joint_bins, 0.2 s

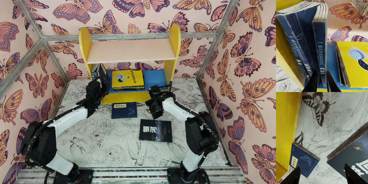R joints 24 98 71 -40 -1 86, 359 -135 98, 34 19 -92, -81 -44 -39, 76. L joints -23 91 61 12 -24 -11, 472 178 243, 96 4 -28, 6 -100 7, 17. Camera -130 -55 882, 64 0 -77, -1 -100 -1

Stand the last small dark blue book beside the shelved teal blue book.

128 128 128 128 128 128 204 127 124 124 128 129 129 46
